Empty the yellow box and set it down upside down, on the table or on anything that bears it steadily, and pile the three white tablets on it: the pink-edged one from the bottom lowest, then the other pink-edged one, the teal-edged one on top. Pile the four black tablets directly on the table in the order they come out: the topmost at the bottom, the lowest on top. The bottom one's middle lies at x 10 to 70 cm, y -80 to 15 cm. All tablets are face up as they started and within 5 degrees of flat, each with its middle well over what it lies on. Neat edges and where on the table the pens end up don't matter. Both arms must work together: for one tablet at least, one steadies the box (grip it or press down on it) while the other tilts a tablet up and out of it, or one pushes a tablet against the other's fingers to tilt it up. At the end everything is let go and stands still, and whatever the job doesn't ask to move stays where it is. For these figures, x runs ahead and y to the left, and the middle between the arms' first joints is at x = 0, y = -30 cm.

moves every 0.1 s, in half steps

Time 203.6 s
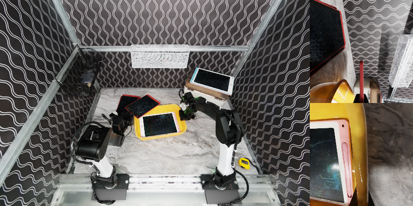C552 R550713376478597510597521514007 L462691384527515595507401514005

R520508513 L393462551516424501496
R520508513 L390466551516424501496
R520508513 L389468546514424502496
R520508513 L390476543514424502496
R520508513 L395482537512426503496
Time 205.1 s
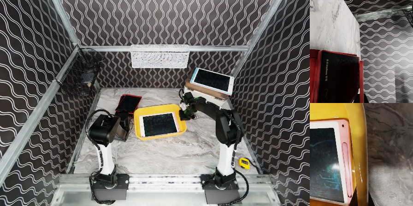C552 R550713376478597510597521514007 L443705394476522595504403524005

R520508513 L466470511513480500496
R520508513 L464466509514480502496
R520508513 L466464508516480501496
R520508513 L466464508516480501496
R520508513 L466462508516480501496
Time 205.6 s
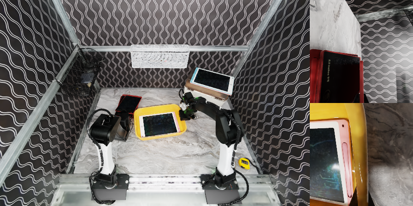C552 R550713376478597510597521514007 L442706395475522594504403524005

R520508513 L466462508514480502496
R520508513 L471466505513482500496
R520508513 L478474501508486501496
R520508513 L483484498506490501496
R520508513 L490490500503494500496
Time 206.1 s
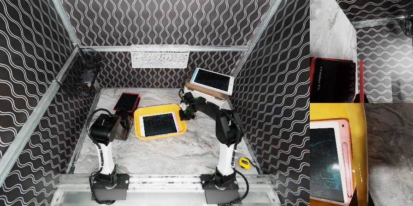C552 R550713376478597510597521514007 L439702395468517593503402519005

R520508513 L496490501
R520508513 L498494501
R520508513 L500494500
R520508513 L500496500
R520508513 L500496500
R520508513 L500496500
R520508513
